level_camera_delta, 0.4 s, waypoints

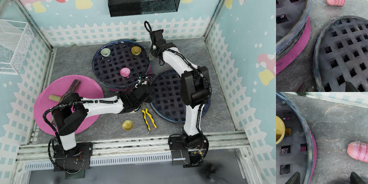R 85 754 650, -7 78 62, 97 -8 21, 70. L 37 809 425, 39 62 68, 92 -26 -29, 52. Camera 899, -2 89 46, 100 2 0

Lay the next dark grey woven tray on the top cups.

R614499430494507500491 L520502537486487536499
